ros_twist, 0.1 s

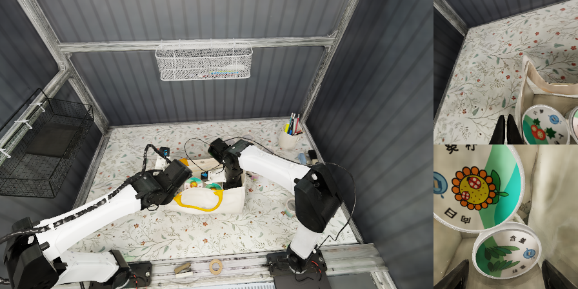R 273 -100 115, 14 -1 -99, 99 -8 14, 73. L 286 169 203, 76 30 -58, 9 -93 -36, 6. Camera -115 -22 825, 64 -4 -76, -7 -100 -1

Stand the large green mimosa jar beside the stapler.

right_twist: {linear: {x: 0.003, y: 0.002, z: 0.006}, angular: {x: -0.04, y: -0.03, z: 0.03}}
right_gripper: {position: 0.074}
left_twist: {linear: {x: 0.000, y: 0.000, z: 0.000}, angular: {x: 0.00, y: 0.00, z: 0.00}}
left_gripper: {position: 0.000}
